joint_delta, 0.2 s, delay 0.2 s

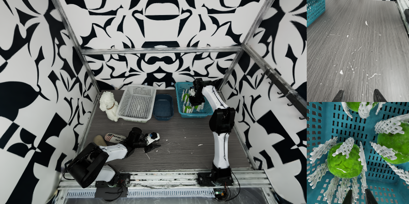R joints 6 132 128 -78 -1 -2, 482 -250 115, 15 3 -99, 15 -99 0, 18. L joints -35 79 19 30 39 21, 195 32 85, 16 -90 -41, -98 -18 1, 33. Camera -127 63 907, 63 0 -78, -1 -100 0

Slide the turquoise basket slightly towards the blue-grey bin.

R580402370672550628501 L500500500500500500501
